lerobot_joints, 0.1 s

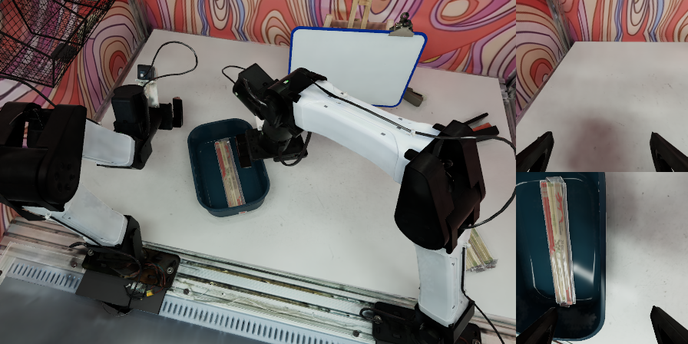R joints 56 120 105 -64 0 29, 258 66 106, 11 16 -98, 44 -89 -10, 90. L joints 7 86 22 42 -4 4, 379 369 92, 90 20 -39, 19 -98 -8, 91. Camera -126 -4 716, 49 12 -86, 22 -98 0
{"right_j1.pos": 55.6, "right_j2.pos": 120.0, "right_j3.pos": 105.0, "right_j4.pos": -63.9, "right_j5.pos": 0.0, "right_j6.pos": 29.1, "right_grip.pos": 99, "left_j1.pos": 7.3, "left_j2.pos": 85.7, "left_j3.pos": 21.7, "left_j4.pos": 41.7, "left_j5.pos": -3.7, "left_j6.pos": 4.1, "left_grip.pos": 100}

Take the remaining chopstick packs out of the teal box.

{"right_j1.pos": 59.2, "right_j2.pos": 126.3, "right_j3.pos": 116.8, "right_j4.pos": -67.4, "right_j5.pos": 1.9, "right_j6.pos": 33.3, "right_grip.pos": 100, "left_j1.pos": 7.3, "left_j2.pos": 85.7, "left_j3.pos": 21.7, "left_j4.pos": 41.7, "left_j5.pos": -3.7, "left_j6.pos": 4.1, "left_grip.pos": 100}
